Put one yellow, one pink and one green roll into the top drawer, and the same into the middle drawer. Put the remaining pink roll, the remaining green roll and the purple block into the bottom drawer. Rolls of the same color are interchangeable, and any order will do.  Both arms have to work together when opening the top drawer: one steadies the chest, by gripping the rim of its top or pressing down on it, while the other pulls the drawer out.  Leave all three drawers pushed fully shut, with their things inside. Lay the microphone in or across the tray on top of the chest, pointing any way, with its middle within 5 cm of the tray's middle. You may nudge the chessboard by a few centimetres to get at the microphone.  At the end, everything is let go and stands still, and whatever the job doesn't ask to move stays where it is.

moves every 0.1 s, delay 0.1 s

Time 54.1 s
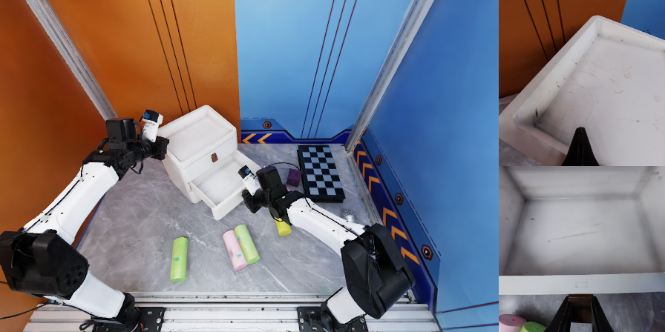C550 R495667355448567553571500570020 L427630388527550582595502467000

R505505490497499498490 L499517496494500501500
R506505490497499498529 L499517496494499501500
R506505490497500498529 L499517496493500501500
R525509481494507496524 L499517496494500501500
R540507479494514495500 L499517496494499501500
R553508480494524494500 L499517496494500501500
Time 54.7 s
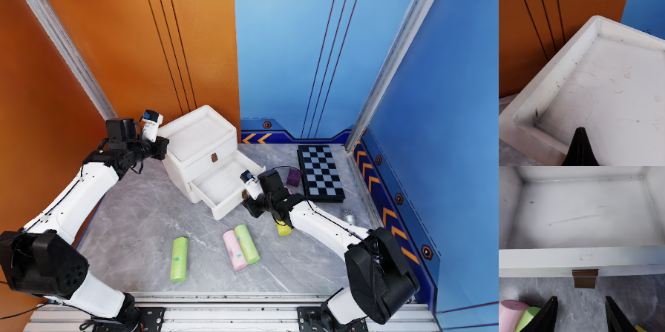C550 R499670349451572549572502569047 L427630388527550582595502467000

R560509485494532493500 L499517496493499501500
R559513489493536493500 L498517496494499501500
R558516491492537493500 L499517496494500501500
R553515493493535494500 L498517496493499501500
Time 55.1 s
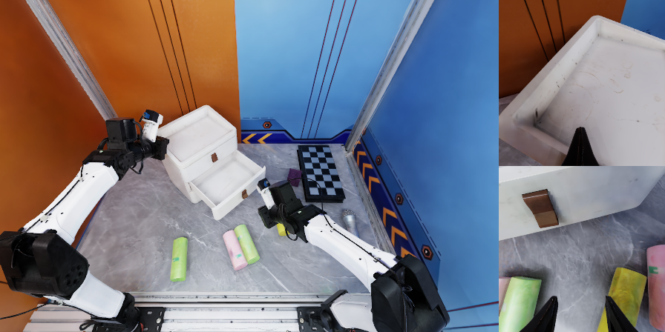C550 R515673342469579553587501549047 L427630388527550582595502467000

R548512494494532495500 L499517496494499501500
R535507498496525498500 L499517496494500501500
R525503502499518501500 L498517496494499501500
R515500505501512501500 L498517496494499501500
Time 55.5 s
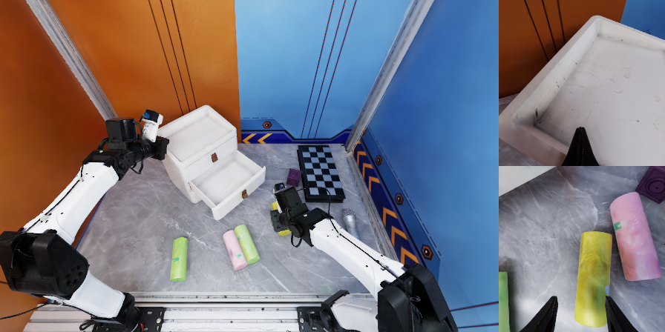C550 R527677338487585552597500525047 L427630388527550582595502467000

R509499505502508501500 L499517496494499501500
R505497507503505501500 L498517496494499501500
R504496507503504500500 L498517496494499501500
R503496508503504500500 L498517496494499501500
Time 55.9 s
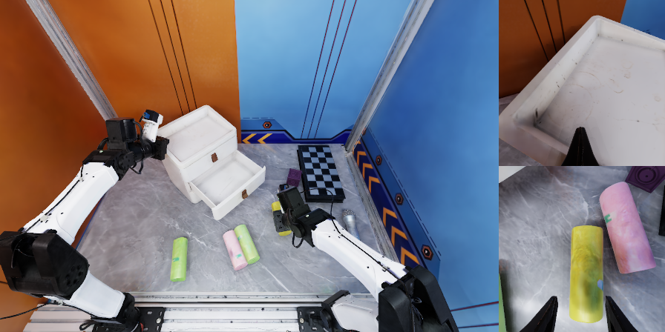C550 R530678337489585551598501520047 L427630388527550582595502467000

R503496508503504500500 L498517496494499501500
R502496508503503500500 L498517496494499501500
R501496507503502500500 L498517497493499501500
R500496506 L498517496494499501500
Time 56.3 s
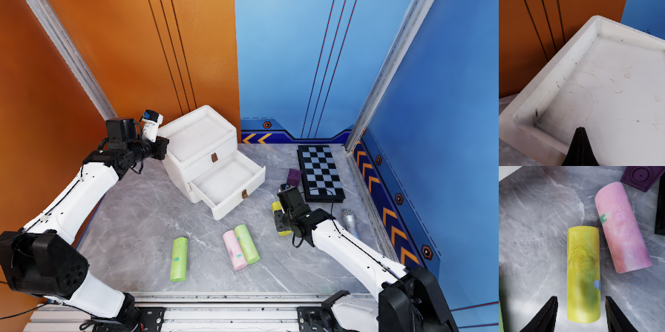C550 R531678338491585552599500517047 L427630388527550582595502467000

R499497505 L498517496494499501500
R498498504 L498517496494499501500
R498499503 L498517497494499501500
R499499502 L498517496494499501500
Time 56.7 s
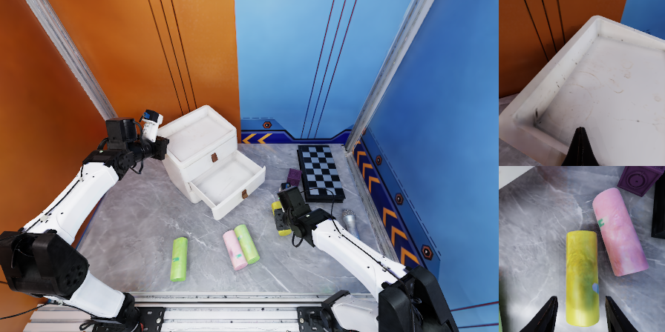C550 R531677339491584553599500516047 L427630388527550582595502467000

L498517496494499501500
L498517496494499501500
L498517496494499501500
R493508511503497503527 L498517496493499501500
R488517520506495505527 L498517496494499501500
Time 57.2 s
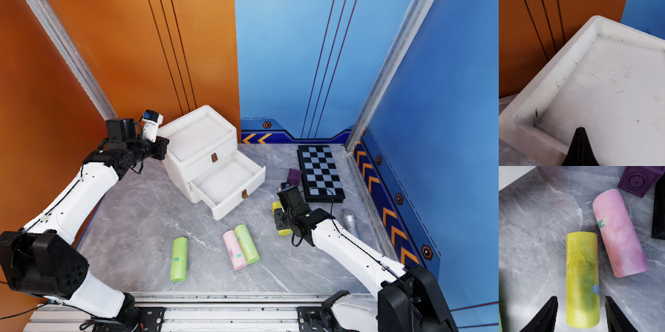C550 R530677340491584554599500516053 L427630388527550582595502467000

R488531521505495505515 L498517496494499501500
R491543515502495503500 L498517496494499501500
R498542505498498500500 L498517496494499501500
R504537500497500498500 L498517496494499501500
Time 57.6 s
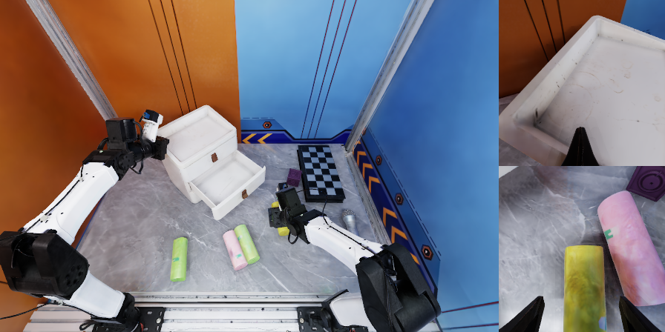C550 R529687346489583555599502517074 L427630388527550582595502467000

R504522497 L498517496494499501500
R503513496 L498517496494499501500
R502508495 L498517496494499501500
R502507495 L498517496494499501500
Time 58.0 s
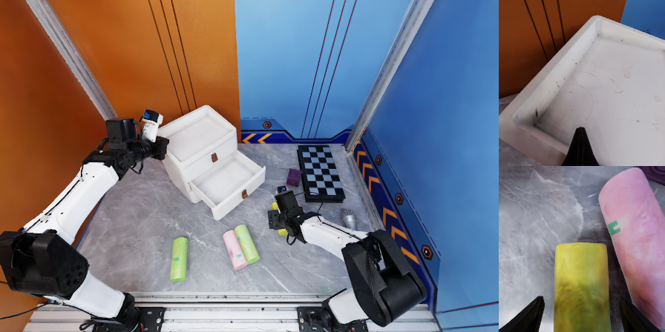C550 R529693347490583555599501516074 L427630388527550582595502467000

R502508493 L498517496494499501500
R503509492497499498500 L498517496494499501500
R502508493497499498500 L498517496494499501500
R501505495 L498517496493499501500
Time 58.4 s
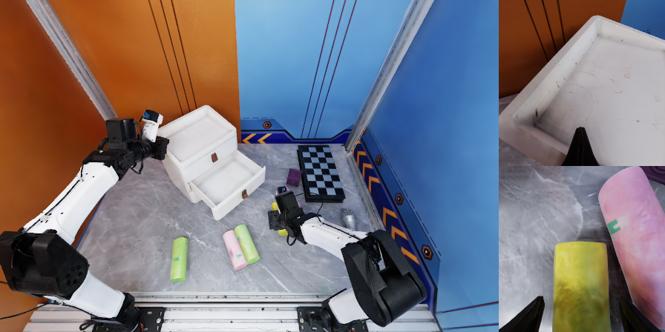C550 R529693346490583555599501516074 L427630388527550582595502467000

R501504496 L498517496494499501500
R501503496 L498517496494499501500
R500502497 L498517496494499501500
R500501498 L498517496494499501500
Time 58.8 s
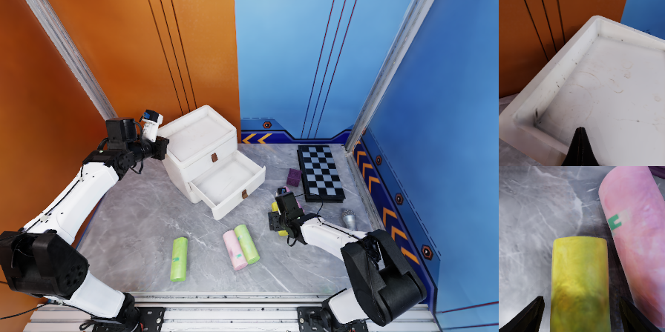C550 R530694346490584554599501517074 L427630388527550582595502467000

L498517496494499501500
L498517496494499501500
L498517496494499501500
L498517496494499501500
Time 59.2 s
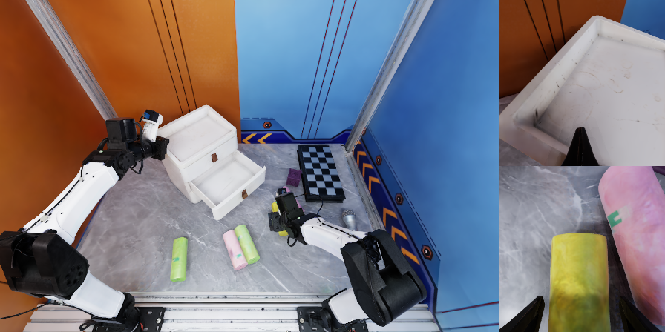C550 R530694345491584553599500517074 L427630388527550582595502467000

L498517496494499501500
L499517496494499501500
R500499501501500500460 L499517496494499501500
R500499501501500500460 L498517496494499501500
R500499501501500500460 L497517497493499501500
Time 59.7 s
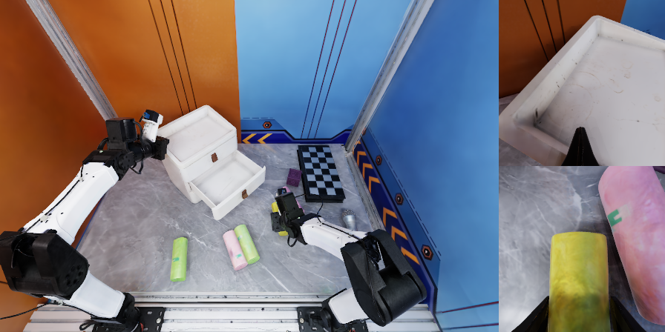C550 R530695345491584553599500517048 L427630388527550582595502467000

R500499501501500500461 L497517497493499501500
R503487491498500499462 L498517496494499501500
R505475482496499498462 L499517496494499501500
R499450487502494500490 L499517496494499501500
